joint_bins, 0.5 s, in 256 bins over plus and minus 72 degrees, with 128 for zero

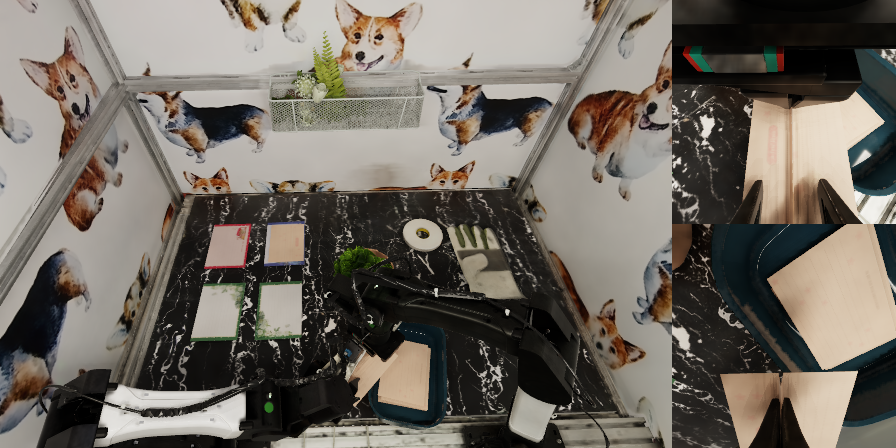R joints 58 104 84 -70 1 105, 173 -17 114, 0 -1 -100, -71 -70 1, 2. L joints -83 58 30 -19 -28 -27, 116 42 121, 54 -52 -66, -70 -71 -1, 41. Camera -121 66 894, 64 -1 -77, -2 -100 -1

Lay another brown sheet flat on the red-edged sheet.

128 128 128 128 128 128 0 128 129 128 129 128 128 0
